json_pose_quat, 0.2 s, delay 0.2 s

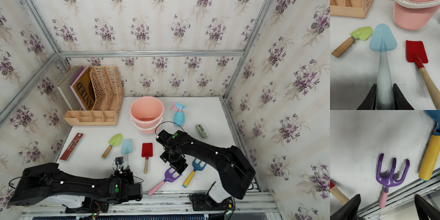R 155 -110 85, -11 6 -99, -67 -74 3, 84. L 155 136 74, 83 5 -55, 9 -100 4, 24. Camera -128 -61 875, 65 -2 -76, -2 -100 1
{"right": {"position": [0.155, -0.110, 0.085], "rotation": [0.010, -0.931, 0.359, 0.064], "gripper": 0.084}, "left": {"position": [0.155, 0.136, 0.074], "rotation": [0.003, -0.880, -0.047, -0.472], "gripper": 0.024}}

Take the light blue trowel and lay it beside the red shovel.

{"right": {"position": [0.152, -0.120, 0.077], "rotation": [0.029, -0.908, 0.414, 0.062], "gripper": 0.087}, "left": {"position": [0.156, 0.143, 0.045], "rotation": [0.013, -0.885, -0.041, -0.464], "gripper": 0.000}}
